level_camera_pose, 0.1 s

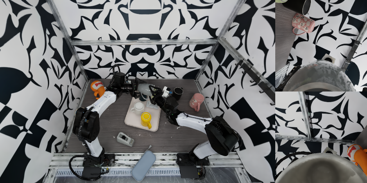R 89 616 506, -58 -6 82, 3 100 9, 80. L 46 612 521, 94 25 22, 15 -91 40, 90. Camera 885, 1 78 63, 100 -1 0
R522654376442494582503600509080 L511653380594525522515409540090

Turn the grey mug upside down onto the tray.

R522654376442495582503600509039 L511653380595525521514410540049
